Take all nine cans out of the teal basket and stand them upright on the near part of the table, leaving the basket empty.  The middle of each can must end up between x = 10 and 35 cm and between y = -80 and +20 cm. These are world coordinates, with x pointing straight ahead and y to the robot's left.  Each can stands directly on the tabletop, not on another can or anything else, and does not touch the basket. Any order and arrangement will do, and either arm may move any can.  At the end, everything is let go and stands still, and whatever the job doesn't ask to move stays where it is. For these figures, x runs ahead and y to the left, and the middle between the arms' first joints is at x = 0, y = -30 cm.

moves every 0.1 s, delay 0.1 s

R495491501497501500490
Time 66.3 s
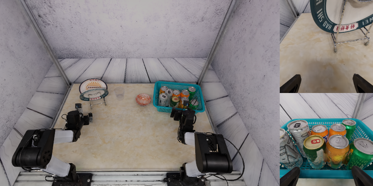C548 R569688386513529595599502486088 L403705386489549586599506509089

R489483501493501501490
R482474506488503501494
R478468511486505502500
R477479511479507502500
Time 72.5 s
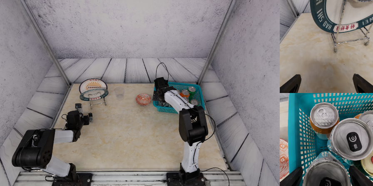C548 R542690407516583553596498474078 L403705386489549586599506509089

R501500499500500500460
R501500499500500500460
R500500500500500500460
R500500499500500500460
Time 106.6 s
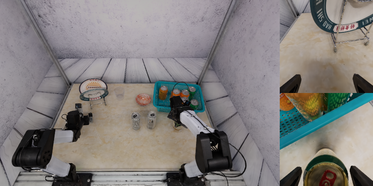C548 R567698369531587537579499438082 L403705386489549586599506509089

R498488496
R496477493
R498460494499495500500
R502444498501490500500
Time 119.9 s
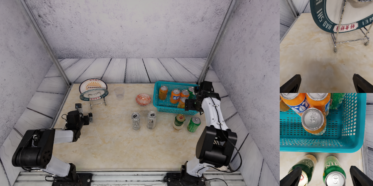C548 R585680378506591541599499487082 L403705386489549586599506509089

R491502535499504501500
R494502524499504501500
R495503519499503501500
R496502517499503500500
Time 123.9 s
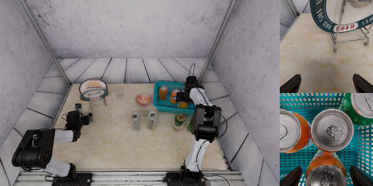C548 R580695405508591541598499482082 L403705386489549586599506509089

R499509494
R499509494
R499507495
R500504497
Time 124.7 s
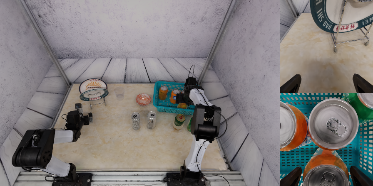C548 R580698404508592539598499482082 L403705386489549586599506509089

hold
R500500500501501500460
R500500500501501500460
R500499500500501500460
R500499500500500501460
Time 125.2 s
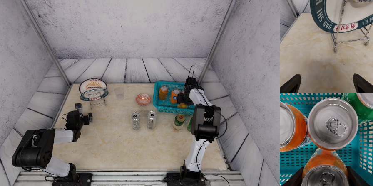C548 R580698404508592539598499482065 L403705386489549586599506509089

R500499500500500500460
R500487503503500500490
R500475506506500500490
R501456507507500499490
R501437507508500499490
R501418508509499499490
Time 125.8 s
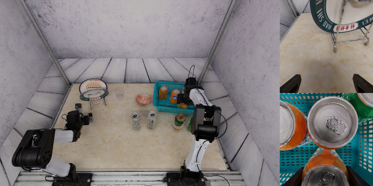C548 R580697403508592537598499482066 L403705386489549586599506509089

R501425510511499499490
R500423506509498499490
R497425497507496499490
R494417495507494499490
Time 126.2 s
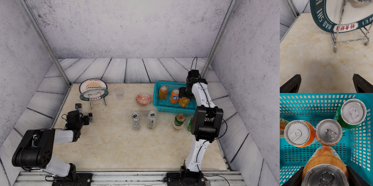C548 R581681405508591540598499482066 L403705386489549586599506509089

R488427488506492499490
R481441480504491499490
R473459471501490500490
R469462466502490500490
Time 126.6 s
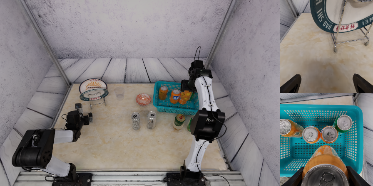C548 R578666403507591542599498486066 L403705386489549586599506509089

R468461464506490500490
R469464464508490500490
R470471465508490500490
R470477469508490500490
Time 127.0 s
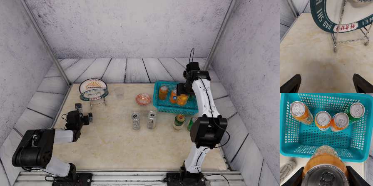C548 R568662391503592539600499495066 L403705386489549586599506509089

R470481472509490500490
R470481475510491501490
R471479477511491501490
R471478479511492501490
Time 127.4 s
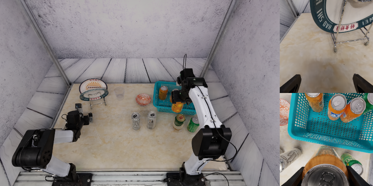C548 R559664380500593536600499503066 L403705386489549586599506509089

R471482479511492501490
R472487479511493502490
R475495480510494502490
R477499483510495502490
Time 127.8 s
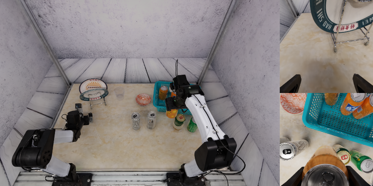C548 R548665369495593537599500515066 L403705386489549586599506509089

R481506489510495502490
R484510494511496502490
R489514501511496502490
R490515507512496502490
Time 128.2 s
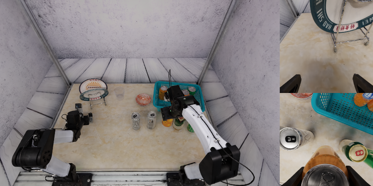C548 R542675361492593535598500522066 L403705386489549586599506509089

R493516513513496503490
R493516516513496503490
R494514518513496503490
R494509520513496503490
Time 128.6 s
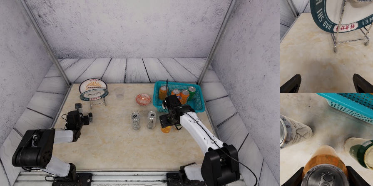C548 R541689358492594534597500524066 L403705386489549586599506509089

R494503520513497503490
R494499518511497503490
R494497516509497502490
R495496514507497502490
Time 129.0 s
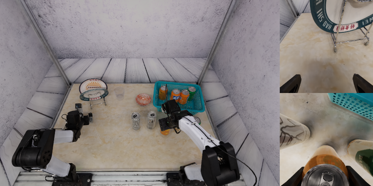C548 R541696358492593536597499525066 L403705386489549586599506509089

R495497513506498502490
R496496512506498502490
R496496511505498502490
R496496511505498502490
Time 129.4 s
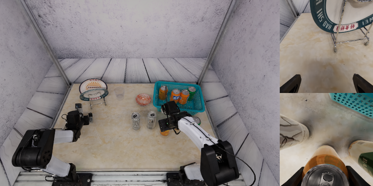C548 R541699359492593536597499525066 L403705386489549586599506509089

R496498509504498501490
R497500507503498501490
R497500506502498501490
R498500504
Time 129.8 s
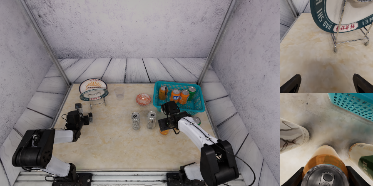C548 R541699360491592538597499525066 L403705386489549586599506509089

R498500503
R498500502
R498500502
R498500502
R498500502
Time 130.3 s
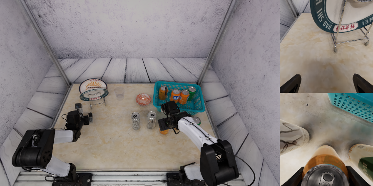C548 R541699361491592539597499526066 L403705386489549586599506509089

R498500501
hold
hold
hold
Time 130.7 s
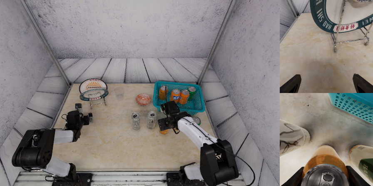C548 R540699361490592539596499527066 L403705386489549586599506509089

R500500501500500500518
R500499501500500500518
R500499500500500500516
R501497500
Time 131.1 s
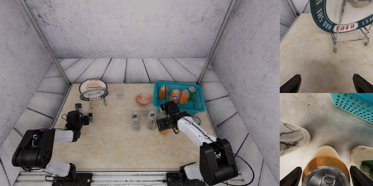C548 R540700361490592538596499527082 L403705386489549586599506509089

R502484497
R503473494
R505455494502501500500
R506442496504502500500
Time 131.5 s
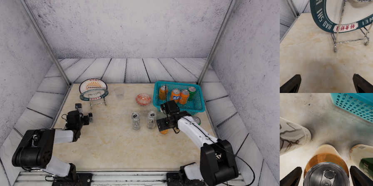C548 R540697361489592538596500527082 L403705386489549586599506509089

R507450507504504500500
R508465516502505500500
R509484526501506500500
R508495533501506500500
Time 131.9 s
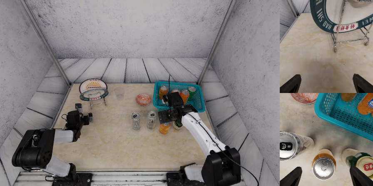C548 R540681365488588545597500526082 L403705386489549586599506509089

R506500538503506500500
R504497544507506501500
R503495548510507501500
R504493551511508501500
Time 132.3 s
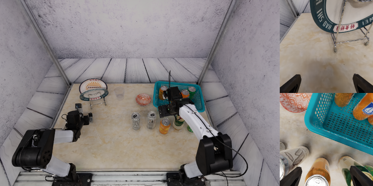C548 R542683376491589545598500521082 L403705386489549586599506509089

R504493552512508501500
R505492553512509501500
R506493552512510501500
R506492553512510501500
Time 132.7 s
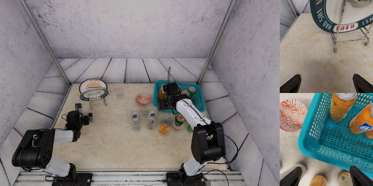C548 R542685390492585552599500516082 L403705386489549586599506509089

R507492553512510501500
R507492553512510501500
R507493553511510500500
R507493551511509500500
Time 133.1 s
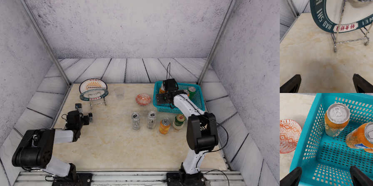C548 R543686404494581559599500510082 L403705386489549586599506509089

R507492538509508500500
R508492532508507500500
R508491529507507500500
R507492531507506500500
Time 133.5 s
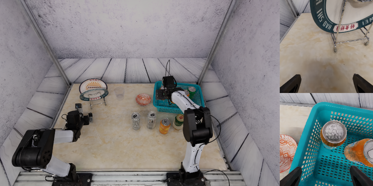C548 R544686415496577563600500506082 L403705386489549586599506509089

R506494527505506500500
R506496522504506499500
R506495519504505499500
R506495516504505499500
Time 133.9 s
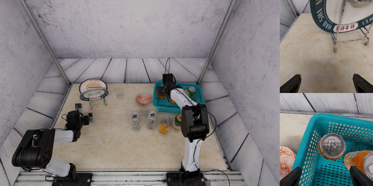C548 R544686421497575566600500504082 L403705386489549586599506509089

R506495516503505500500
R506495516503505500500
R507495516503505500500
R507497512503505500500
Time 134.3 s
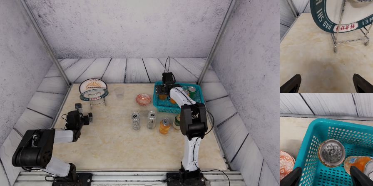C548 R544686425498574567600499503082 L403705386489549586599506509089

R506497509502504499500
R506497507502504499500
R505495507502504499500
R506495506502504499500
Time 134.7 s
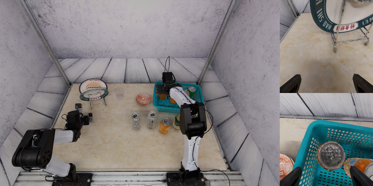C548 R544686426498574567600499503082 L403705386489549586599506509089

R505496506502504499500
R505498504502503500500
R503499503
R502499502
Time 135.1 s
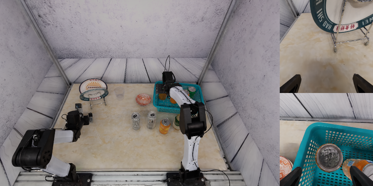C548 R545685427500573568600499501082 L403705386489549586599506509089

hold
hold
hold
hold
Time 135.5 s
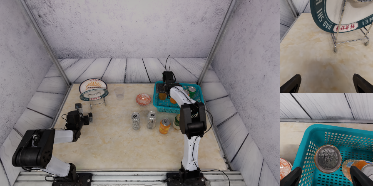C548 R546685428501572569600499500082 L403705386489549586599506509089

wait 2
R500502499
R500502499
R499502499
R502509504499500500492
R505516509499500500492
R505516509499500500495
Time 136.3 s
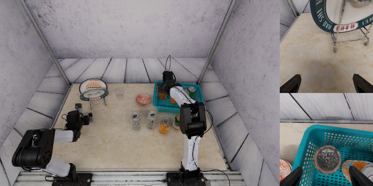C548 R546685428501572569600499499079 L403705386489549586599506509089

R502514510
R498507510
R496504512503498500500
R496503511503498500500
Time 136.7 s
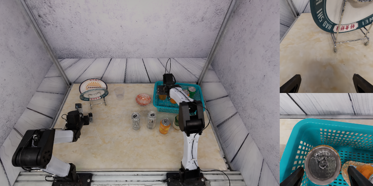C548 R548693430503574567600499498074 L403705386489549586599506509089

R496500509503498500500
R497498508503498501500
R497498508502498501500
R497501508
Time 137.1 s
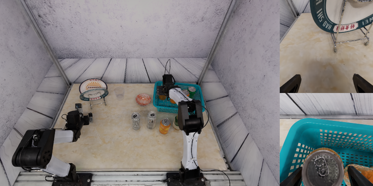C548 R548696432503574568600499498074 L403705386489549586599506509089

R497504508
R497502508
R497498506
R497494506503498500500
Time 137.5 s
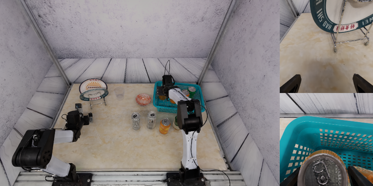C548 R548698433502574567600499498074 L403705386489549586599506509089

R498493505
R498494504
R498495503
R498496502
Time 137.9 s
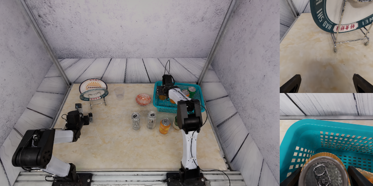C548 R548698434502573568600499498074 L403705386489549586599506509089

R498496502
R499496501
R499496501
R499497501
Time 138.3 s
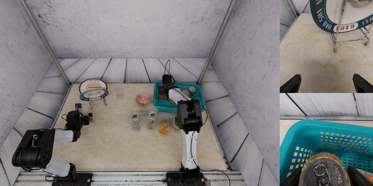C548 R548698434502573568600499499074 L403705386489549586599506509089

R499496501
R500497501
R499497501
hold
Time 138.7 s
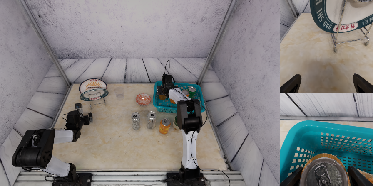C548 R548697434502573569600499499074 L403705386489549586599506509089

hold
hold
hold
hold
R500500499499500500460
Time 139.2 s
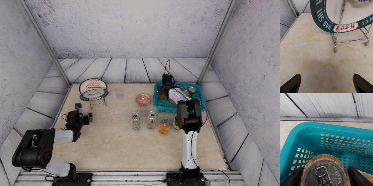C548 R548697435501572569600499499074 L403705386489549586599506509089

R500500499499500500460
R500500499499500500460
R500500499499501500460
R501500500500501500460
